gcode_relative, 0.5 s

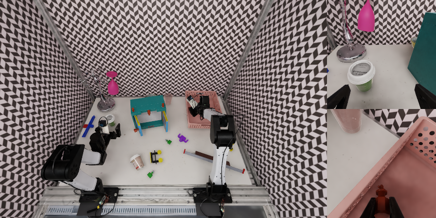R 567 -255 56, 68 33 -66, 58 -79 20, 20. L 376 297 118, 99 -4 -16, -4 -100 1, 93. Camera -119 -55 878, 64 1 -77, 0 -100 -1

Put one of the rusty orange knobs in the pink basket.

T1 G91 G1 X0.1 Y-3.4 Z-2.8 A-0.9 B0.3 C-0.7 S40.3
